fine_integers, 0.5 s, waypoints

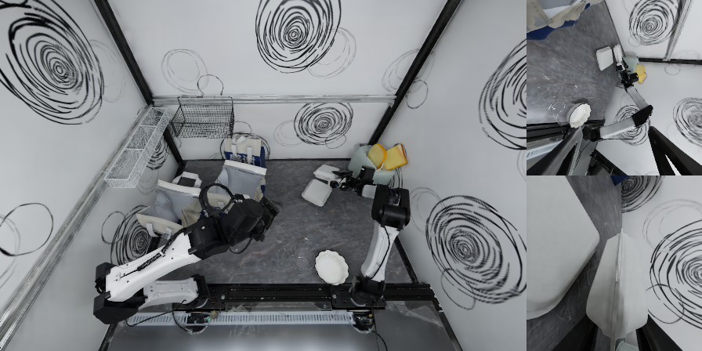R 567 -337 70, 73 56 -40, 49 -2 87, 41. L 186 23 336, 58 -63 -52, 35 -39 85, 83. Camera -121 60 900, 64 0 -77, -1 -100 0
56714,-33673,7049,13806,19427,14971,4090,18593,2329,33624,20042,7753,4378,8282

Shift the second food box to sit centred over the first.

56996,-33569,9893,13288,19263,15061,3406,18585,2344,33598,20057,7730,4378,8351
